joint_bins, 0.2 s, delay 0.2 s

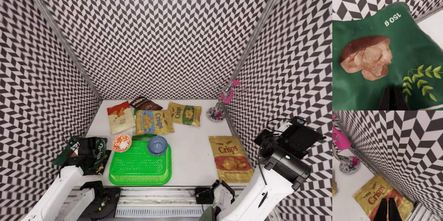R joints -48 50 75 -60 -2 -1, 171 -483 345, 56 -58 -59, -72 -70 0, 1. L joints 5 48 25 -35 -36 -42, 197 422 106, 37 62 -69, 85 -53 -1, 6. Camera -45 -55 793, 64 1 -77, 0 -100 -1

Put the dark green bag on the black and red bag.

128 128 128 128 128 128 2 128 139 114 155 128 127 4
